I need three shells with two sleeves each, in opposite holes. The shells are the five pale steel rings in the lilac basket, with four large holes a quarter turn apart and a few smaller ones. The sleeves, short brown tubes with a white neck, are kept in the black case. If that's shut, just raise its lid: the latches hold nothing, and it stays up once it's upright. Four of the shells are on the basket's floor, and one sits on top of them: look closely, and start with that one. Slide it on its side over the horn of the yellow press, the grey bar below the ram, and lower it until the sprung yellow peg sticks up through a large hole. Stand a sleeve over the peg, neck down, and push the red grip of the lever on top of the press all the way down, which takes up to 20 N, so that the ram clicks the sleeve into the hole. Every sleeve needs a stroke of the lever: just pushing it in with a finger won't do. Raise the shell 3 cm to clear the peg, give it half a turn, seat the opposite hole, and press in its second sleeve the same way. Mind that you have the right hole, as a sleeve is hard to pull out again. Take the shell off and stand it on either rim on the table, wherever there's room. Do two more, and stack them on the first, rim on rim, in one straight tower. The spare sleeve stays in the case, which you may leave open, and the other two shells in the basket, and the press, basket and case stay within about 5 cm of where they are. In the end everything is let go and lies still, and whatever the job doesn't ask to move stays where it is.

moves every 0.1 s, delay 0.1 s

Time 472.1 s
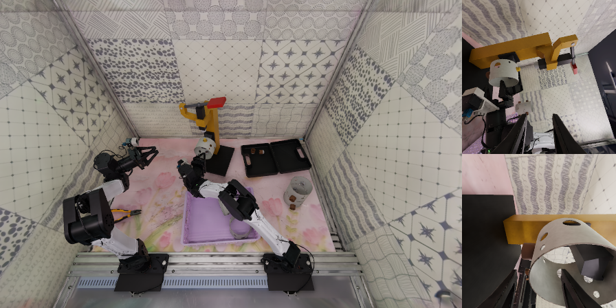C551 R460697406525512596505401511054 L413654384583494556506402481032

R500503500
R500503500
R499501497
R498500495499499499500
R497494489500498499500
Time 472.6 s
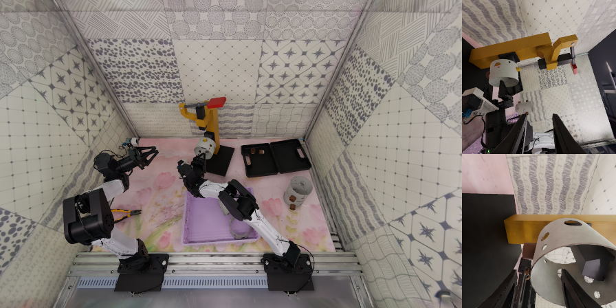C551 R460698406525512596504401512054 L413654384583494556506402481032

R495488484500497500500
R496476480500496501500
R494458477501495504500
R502448472496493503482
R512449470490491501482
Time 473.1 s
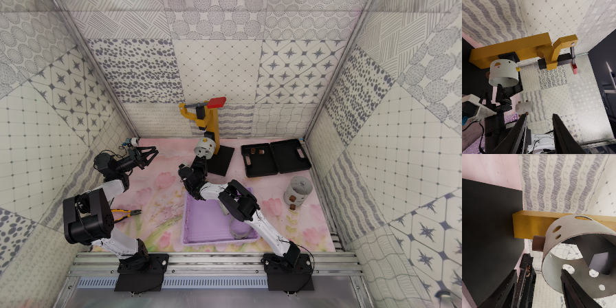C551 R461699402524515596499401516050 L413654384583494556506402481032

R525460471486492498489
R533472473485493496500
R537485474484494494500
R530495478486495493500
R534494481486496494500
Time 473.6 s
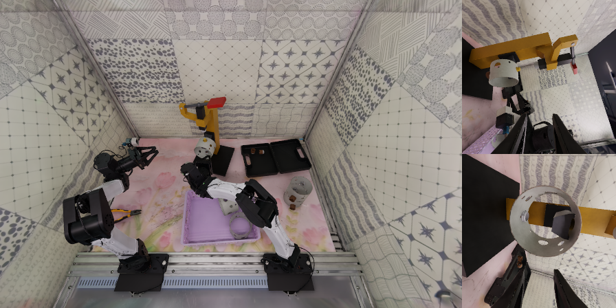C551 R470684392517528595493405529036 L413654384583494556506402481032

R537490482486496494500
R543486479485495494500
R533484483489496496500
R534485486488495497500
R536491487486493495500
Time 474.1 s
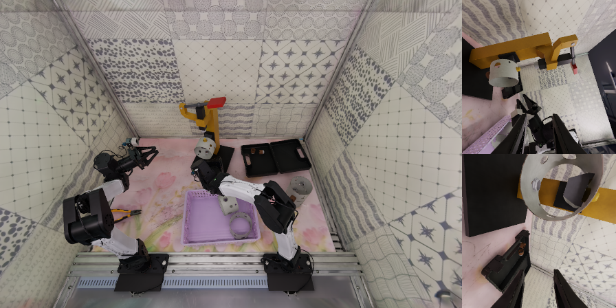C551 R484679387515542590486411544036 L413654384583494556506402481032

R538496488485493494500
R542496493485493496500
R541497498485494500500
R532501497487494500500
R531507502486494502500
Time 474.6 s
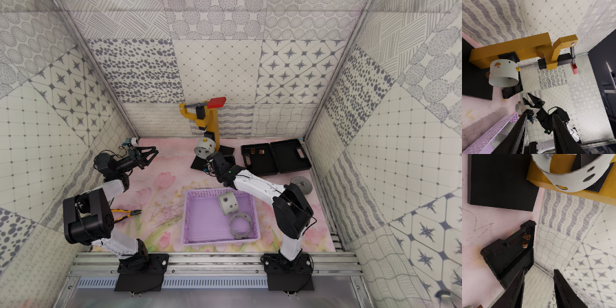C551 R499678388514554583482419556036 L413654384583494556506402481032

R529511504485494503500
R522510502487494503500
R524509507487495503500
R521508510488494505500
R518506512489494505500
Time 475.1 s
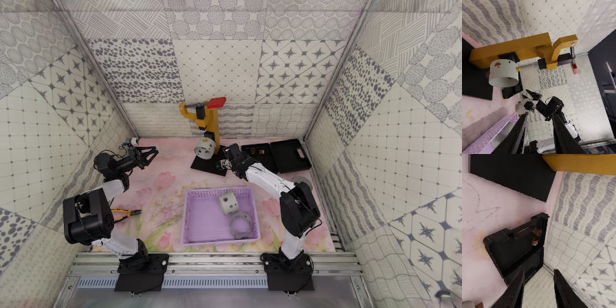C551 R512683392512567573484428568036 L413654384583494556506402481032

R520513517488495504500
R519521518487495503500
R519525518485494503500
R521527518485495503500
R521525518485495504500
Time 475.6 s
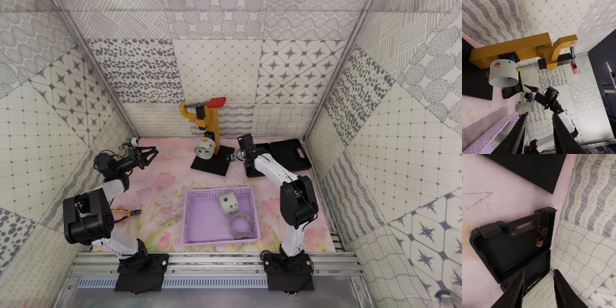C551 R523688402508576564488437577036 L413654384583494556506402481032

R520525518485495504500
R512520509487495503500
R513521508486495503500
R514523507484495503500
R518525513483496504500
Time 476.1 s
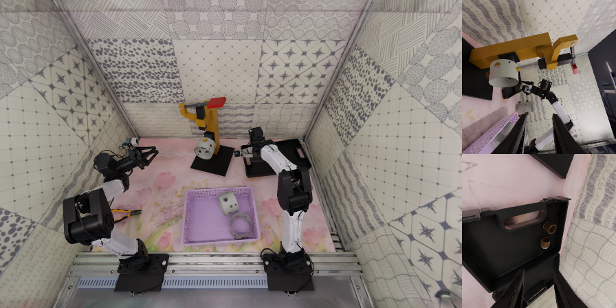C551 R533695411505585553490447585036 L413654384583494556506402481032

R523528517486499504500
R519526515490499503500
R511521513493499503500
R505515512495499503500
R502510511497499503500
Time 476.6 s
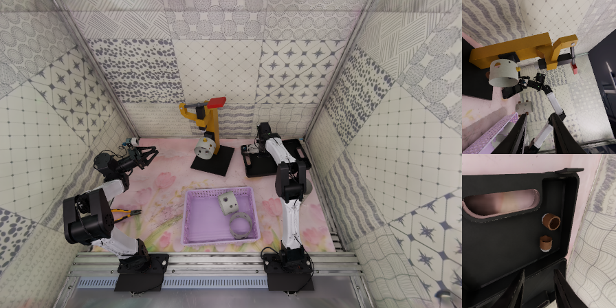C551 R543703422504589545495455589036 L413654384583494556506402481032

R503509507497498503500
R503510504496498502500
R502510503496498502500
R501509502496497501500
R500509500496497501500
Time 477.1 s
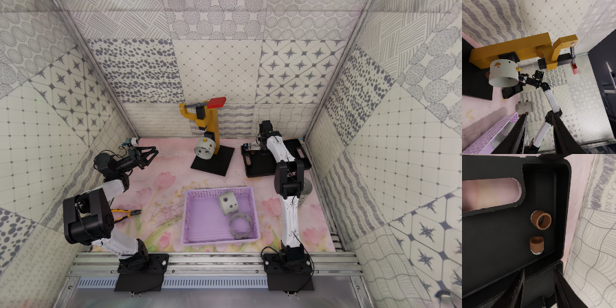C551 R545705427503589546497454589036 L413654384583494556506402481032

R500508501496497501500
R501509501496497501500
R500509499496498502500
R499508496495498502500
R497507494496498502500
